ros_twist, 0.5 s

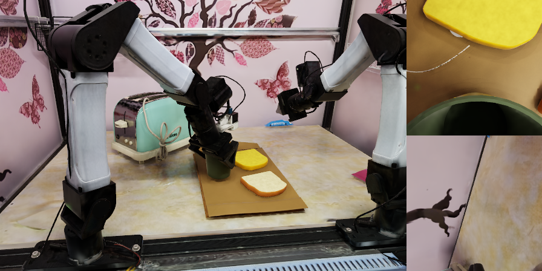R 485 -242 148, 86 19 -46, -41 -27 -87, 0. L 260 13 73, 33 -36 -87, -74 -67 0, 80. Camera -436 137 399, 93 -11 -34, -11 -99 0

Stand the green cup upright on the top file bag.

right_twist: {linear: {x: 0.000, y: 0.000, z: 0.000}, angular: {x: 0.00, y: 0.00, z: 0.00}}
right_gripper: {position: 0.000}
left_twist: {linear: {x: 0.001, y: 0.001, z: 0.000}, angular: {x: 0.00, y: 0.00, z: 0.00}}
left_gripper: {position: 0.078}
